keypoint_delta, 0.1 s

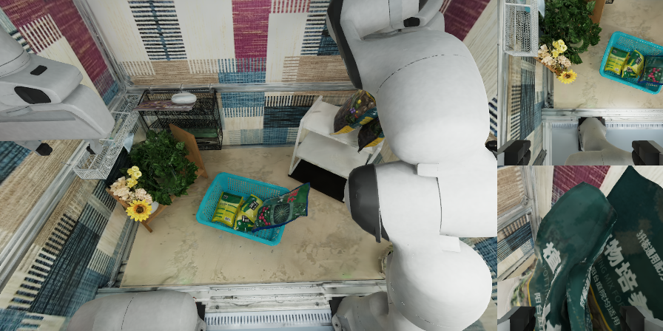R 411 274 610, 51 86 4, 55 -29 -78, 64. L -326 265 260, 0 100 0, 100 0 2, 78. Camera 889, -1 77 63, 100 2 0

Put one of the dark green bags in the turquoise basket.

R503506499502499498498502505 L500500500500500500500500500
